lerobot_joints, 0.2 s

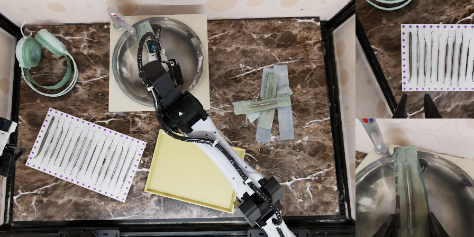R joints 40 140 133 -32 19 14, 540 67 181, 77 21 -61, 28 -96 2, 42. L joints 39 96 79 -64 16 58, 293 482 151, 30 -12 -95, -34 -94 1, 20. Camera 282 2 885, 13 1 -99, -1 -100 -2
{"right_j1.pos": 39.6, "right_j2.pos": 139.7, "right_j3.pos": 132.6, "right_j4.pos": -32.2, "right_j5.pos": 19.1, "right_j6.pos": 13.6, "right_grip.pos": 45, "left_j1.pos": 39.3, "left_j2.pos": 96.0, "left_j3.pos": 79.1, "left_j4.pos": -63.6, "left_j5.pos": 16.4, "left_j6.pos": 57.8, "left_grip.pos": 21}

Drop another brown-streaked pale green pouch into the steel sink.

{"right_j1.pos": 39.6, "right_j2.pos": 139.7, "right_j3.pos": 132.6, "right_j4.pos": -32.2, "right_j5.pos": 19.1, "right_j6.pos": 13.6, "right_grip.pos": 30, "left_j1.pos": 39.3, "left_j2.pos": 96.0, "left_j3.pos": 79.1, "left_j4.pos": -63.6, "left_j5.pos": 16.4, "left_j6.pos": 57.8, "left_grip.pos": 22}
